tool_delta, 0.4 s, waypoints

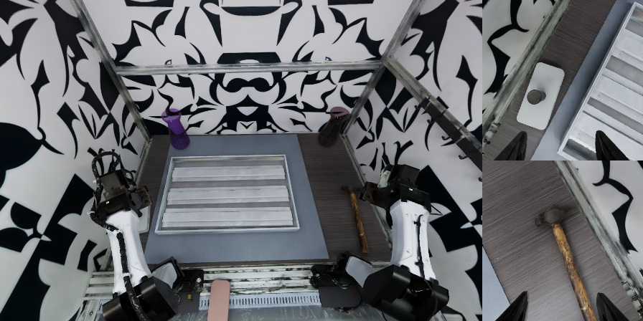R 496 696 352, 23 87 44, 89 0 -46, 59. L -378 691 330, -28 84 46, 86 1 50, 60. Camera 880, 0 80 60, 100 0 0

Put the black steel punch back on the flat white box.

R500499500501499500501 L491501500500494500501
